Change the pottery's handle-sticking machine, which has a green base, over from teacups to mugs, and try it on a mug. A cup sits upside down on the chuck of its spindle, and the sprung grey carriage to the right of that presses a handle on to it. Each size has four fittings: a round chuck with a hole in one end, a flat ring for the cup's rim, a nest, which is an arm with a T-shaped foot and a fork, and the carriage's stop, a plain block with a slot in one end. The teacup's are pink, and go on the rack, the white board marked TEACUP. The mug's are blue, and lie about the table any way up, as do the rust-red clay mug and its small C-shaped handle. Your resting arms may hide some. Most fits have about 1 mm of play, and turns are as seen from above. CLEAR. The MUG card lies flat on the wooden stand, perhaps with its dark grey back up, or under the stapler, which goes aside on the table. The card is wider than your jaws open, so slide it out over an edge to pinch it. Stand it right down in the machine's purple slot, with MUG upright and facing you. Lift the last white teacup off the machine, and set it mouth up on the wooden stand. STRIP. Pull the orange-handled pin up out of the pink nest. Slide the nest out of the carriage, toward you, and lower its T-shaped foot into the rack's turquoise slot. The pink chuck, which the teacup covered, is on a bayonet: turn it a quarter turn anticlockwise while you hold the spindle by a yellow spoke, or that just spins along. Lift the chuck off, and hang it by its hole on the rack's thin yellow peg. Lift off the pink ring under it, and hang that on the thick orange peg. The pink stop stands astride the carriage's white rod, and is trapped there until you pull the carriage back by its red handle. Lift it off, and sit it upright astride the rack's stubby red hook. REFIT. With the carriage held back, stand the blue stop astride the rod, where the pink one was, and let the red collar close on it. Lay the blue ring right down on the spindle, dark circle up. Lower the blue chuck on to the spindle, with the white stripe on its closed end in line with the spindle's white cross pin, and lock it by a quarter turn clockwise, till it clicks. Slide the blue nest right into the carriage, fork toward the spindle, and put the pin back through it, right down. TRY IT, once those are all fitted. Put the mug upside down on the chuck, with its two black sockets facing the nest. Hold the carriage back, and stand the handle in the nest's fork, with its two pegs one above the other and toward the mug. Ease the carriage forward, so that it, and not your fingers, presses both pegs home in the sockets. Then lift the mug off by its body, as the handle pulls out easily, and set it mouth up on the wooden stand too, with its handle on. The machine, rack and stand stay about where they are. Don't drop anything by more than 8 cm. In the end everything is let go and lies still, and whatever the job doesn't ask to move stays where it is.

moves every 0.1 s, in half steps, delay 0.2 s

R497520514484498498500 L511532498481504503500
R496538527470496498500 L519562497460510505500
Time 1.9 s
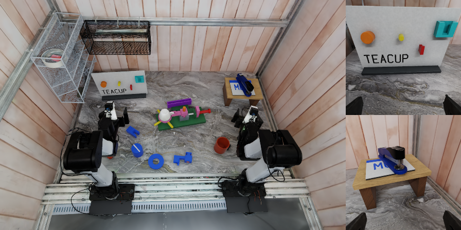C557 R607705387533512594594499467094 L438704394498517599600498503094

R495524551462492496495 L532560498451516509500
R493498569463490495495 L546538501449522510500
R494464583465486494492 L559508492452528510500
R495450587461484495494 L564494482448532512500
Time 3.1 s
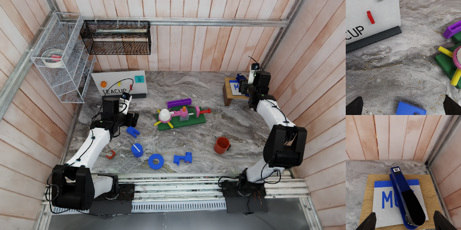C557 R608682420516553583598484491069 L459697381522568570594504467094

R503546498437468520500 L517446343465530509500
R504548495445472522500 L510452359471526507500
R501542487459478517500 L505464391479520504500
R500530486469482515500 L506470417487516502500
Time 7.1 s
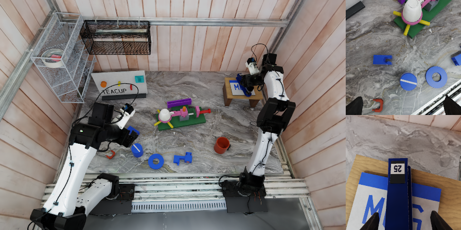C557 R614702437487584552597500523064 L464679347531582548584500445094

R497502502
hold
R503504498
R502504496
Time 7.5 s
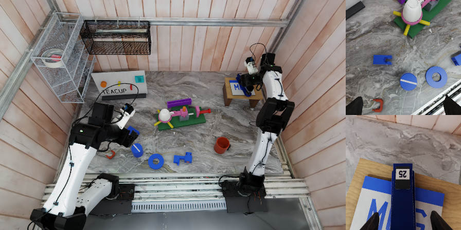C557 R613701438487584553597500524064 L464679347531582548584500445094

R502504496
R502504496
R502504496
R501504497
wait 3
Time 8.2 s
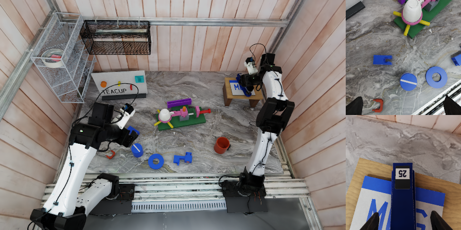C557 R612702437487584553597500524064 L464679347531582548584500445094

R502498499497502499460
R502498499499502498460
R502498499499500498460
R503498501499500498473
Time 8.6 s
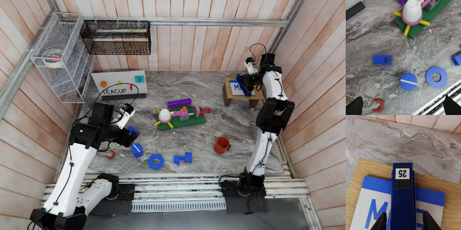C557 R612702437487584553597500523036 L464679347531582548584500445094

R503498501499500498474
R503498501499500498474
hold
hold
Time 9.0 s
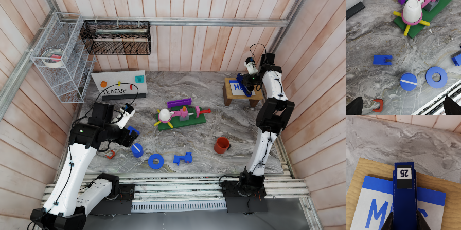C557 R612702437487584552597501523027 L464679347531582548584500445094

hold
hold
R499486484493500500490
R495474470485500503490
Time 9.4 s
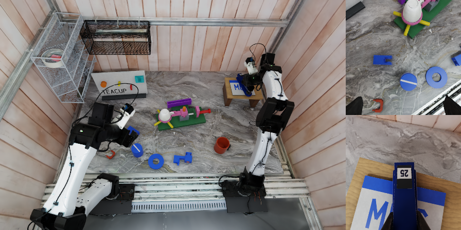C557 R612702437487584552597501523027 L464679347531582548584500445094

R496444479491500501490
R495418496501498502490
R492394498514496500490
R485382491521496498490
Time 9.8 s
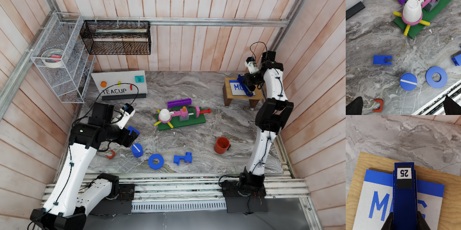C557 R613699435488588547597502522027 L464679347531582548584500445094

R453404443513492501490
R424404402508488502490
R379394400513480501490
R350382429524474501490
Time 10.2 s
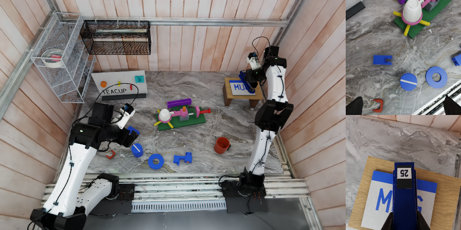C557 R610693429487589543597503523027 L464679347531582548584500445094

R335412493530470502490
R336460534525470505490
R360512578520476506490
R381544602518482505490
